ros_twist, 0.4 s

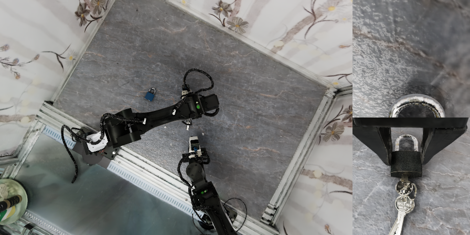R 224 -61 64, 70 49 -52, 58 -81 1, 0. L 320 10 22, -3 -1 -100, 59 -81 -2, 31. Camera 234 31 920, 5 2 -100, 48 -87 1

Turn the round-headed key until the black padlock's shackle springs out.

right_twist: {linear: {x: 0.023, y: 0.013, z: -0.003}, angular: {x: 0.00, y: 0.00, z: 0.01}}
right_gripper: {position: 0.000}
left_twist: {linear: {x: 0.000, y: -0.003, z: 0.013}, angular: {x: -0.08, y: 0.12, z: 0.01}}
left_gripper: {position: 0.019}
